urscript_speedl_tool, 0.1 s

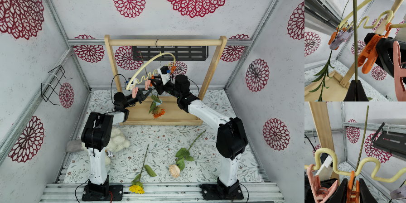R 4 543 612, -80 1 60, 60 0 80, 20. L -12 614 599, 88 -23 41, 24 -53 -81, 3. Camera 891, 0 77 64, 100 0 0

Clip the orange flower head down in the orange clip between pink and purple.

speedl(in_tool([0.000, 0.000, 0.000, 0.00, 0.00, 0.00]), a=5) # right
rq_move(208) # right
speedl(in_tool([0.004, 0.006, 0.000, 0.00, 0.00, 0.00]), a=5) # left
rq_move(255) # left
